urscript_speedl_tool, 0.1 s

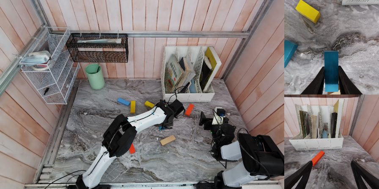R 389 766 485, 6 15 99, 100 0 -6, 90. L 119 834 472, 0 92 38, 100 0 1, 29. Camera 886, 0 77 63, 100 0 0

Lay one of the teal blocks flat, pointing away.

speedl(in_tool([0.000, 0.000, 0.000, 0.00, 0.00, 0.00]), a=5) # right
rq_move(0) # right
speedl(in_tool([-0.019, -0.003, 0.045, 0.00, 0.00, 0.00]), a=5) # left
rq_move(201) # left
